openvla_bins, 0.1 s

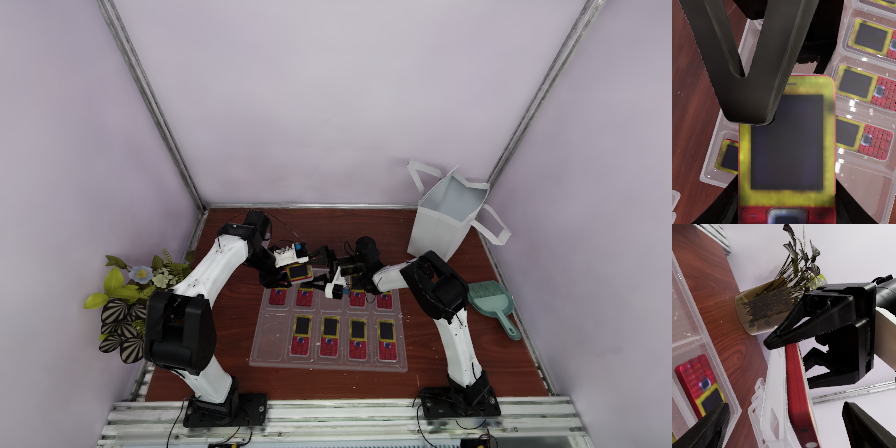R -85 146 861, -98 15 -16, -5 -85 -53, 80. L -145 154 849, 45 52 73, 23 72 -65, 51. Camera 903, 3 -65 -76

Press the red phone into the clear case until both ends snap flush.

122 128 126 126 128 127 137 128 128 128 128 128 128 29
